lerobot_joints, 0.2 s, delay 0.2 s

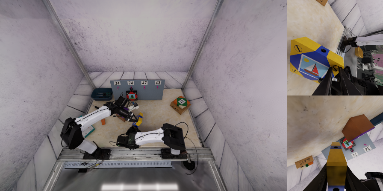R joints 85 100 65 -45 57 -66, 174 10 133, 85 0 -53, 30 82 49, 30. L joints -37 89 68 -43 50 -2, 203 -7 204, -22 -79 -58, -64 -33 70, 14. Camera -142 -67 893, 66 0 -75, 0 -100 0
{"right_j1.pos": 84.8, "right_j2.pos": 100.4, "right_j3.pos": 64.7, "right_j4.pos": -45.2, "right_j5.pos": 57.0, "right_j6.pos": -66.4, "right_grip.pos": 34, "left_j1.pos": -36.9, "left_j2.pos": 88.6, "left_j3.pos": 68.3, "left_j4.pos": -42.7, "left_j5.pos": 49.7, "left_j6.pos": -2.5, "left_grip.pos": 16}

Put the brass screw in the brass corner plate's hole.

{"right_j1.pos": 85.0, "right_j2.pos": 100.4, "right_j3.pos": 64.7, "right_j4.pos": -45.3, "right_j5.pos": 57.4, "right_j6.pos": -66.4, "right_grip.pos": 0, "left_j1.pos": -36.6, "left_j2.pos": 85.5, "left_j3.pos": 62.6, "left_j4.pos": -34.0, "left_j5.pos": 50.6, "left_j6.pos": 25.1, "left_grip.pos": 0}
